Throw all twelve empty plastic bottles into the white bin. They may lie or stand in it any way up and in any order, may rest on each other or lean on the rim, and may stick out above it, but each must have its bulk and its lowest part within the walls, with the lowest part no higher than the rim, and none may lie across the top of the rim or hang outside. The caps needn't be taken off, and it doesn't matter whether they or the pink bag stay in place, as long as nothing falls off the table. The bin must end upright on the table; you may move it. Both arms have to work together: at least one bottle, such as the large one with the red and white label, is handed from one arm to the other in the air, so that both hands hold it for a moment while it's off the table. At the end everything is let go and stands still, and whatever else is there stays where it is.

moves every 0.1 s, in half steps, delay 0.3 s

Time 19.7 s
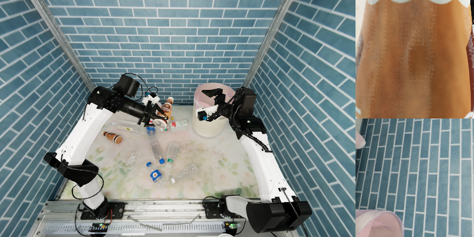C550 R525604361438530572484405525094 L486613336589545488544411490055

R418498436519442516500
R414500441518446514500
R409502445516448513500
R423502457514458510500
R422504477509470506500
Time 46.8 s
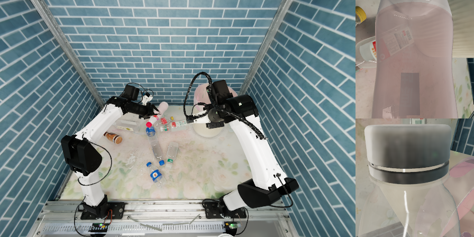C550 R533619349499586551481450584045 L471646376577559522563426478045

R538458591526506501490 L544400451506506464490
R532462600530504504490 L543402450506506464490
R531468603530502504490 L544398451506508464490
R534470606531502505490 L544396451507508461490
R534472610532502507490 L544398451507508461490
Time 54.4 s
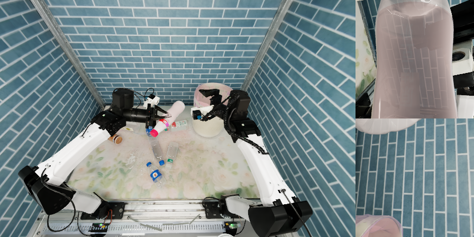C550 R520603361440525576489403523094 L493612340599516503517402487045

R416508452523470508500
R415510457521472509500
R441504473517480507500
R448498493512488506500
R450494506511494505500
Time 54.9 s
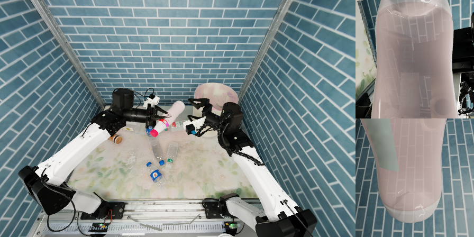C550 R506607348425514565490401509094 L493612340599516503517402487045

R442502512508494504500
R451508520
R463506524
R472498523505504504500
R476492522505504504500
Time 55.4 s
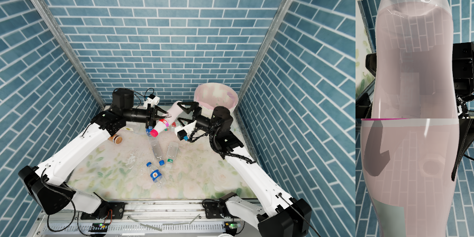C550 R496608346419509558491400503094 L493612340599516503517402487045

R478492521505504504500
R478490521502504503500
R477490519
R478492521
R483494517
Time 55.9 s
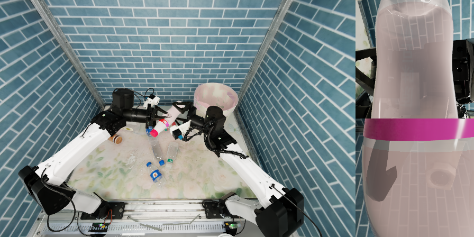C550 R492609348419509558491400503094 L493612340599516503517402487045

R488496514
R491496511
R491494511
R491494511
R491494511
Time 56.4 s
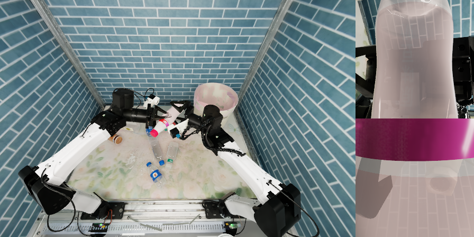C550 R490609349419509558491400503094 L493612340599516503517402487045

R494496509
R497496507
R500496503
hold
hold
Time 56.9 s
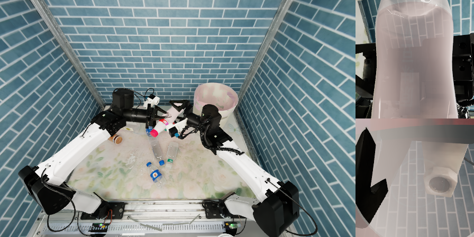C550 R489608350419508559492400502094 L493612340599516503517402487045

hold
R500502503500500500460
R500500503500500500460
R501500502500500500460
R500502500500500500469
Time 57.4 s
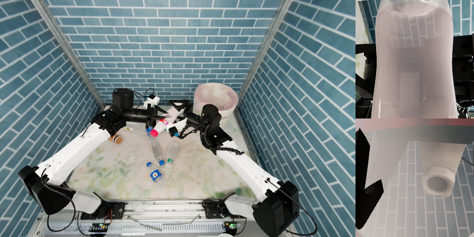C550 R489608350419508559492400502085 L493612340599517503517402487045

R500504500500500500478
R500506500500500500482
R500506500500500500482
R500506500500500500482
R500506500
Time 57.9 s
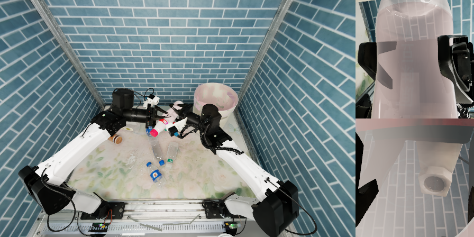C550 R489607351419507559493400502043 L492612340599517503517402487045

R500506500
R500506500
R500504500
R500506500
R500504500
R500504500
R500504500
R500504500
R500504500
